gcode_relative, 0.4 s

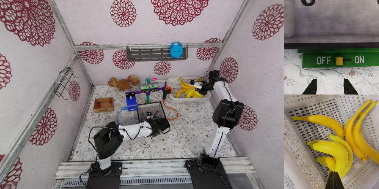R 517 -390 157, 51 20 -84, 81 -44 39, 0. L 234 11 74, 49 3 -87, 12 -99 3, 42. Camera -121 67 881, 64 -1 -77, -3 -100 -2

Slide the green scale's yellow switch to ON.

T1 G91 G1 X13.0 Y-14.7 Z-16.7 A-3.6 B0.4 C-1.7 S0.0
T2 G91 G1 X-0.6 Y-0.5 Z0.3 A-0.1 B0.0 C0.1 S42.0
